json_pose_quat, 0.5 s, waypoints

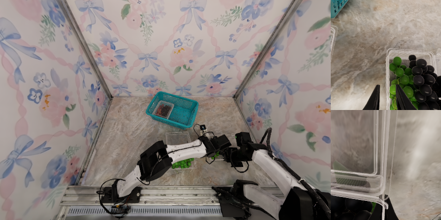R 174 -295 40, 13 16 -98, -99 -3 -13, 2. L 266 -183 87, 58 -24 -78, 4 -94 33, 23. Camera -49 74 797, 63 0 -78, 0 -100 0
{"right": {"position": [0.174, -0.295, 0.040], "rotation": [0.102, -0.719, 0.688, 0.011], "gripper": 0.002}, "left": {"position": [0.266, -0.183, 0.087], "rotation": [0.151, 0.940, 0.070, 0.297], "gripper": 0.023}}

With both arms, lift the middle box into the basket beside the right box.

{"right": {"gripper": 0.000}, "left": {"position": [0.270, -0.197, 0.047], "rotation": [0.151, 0.940, 0.069, 0.297]}}
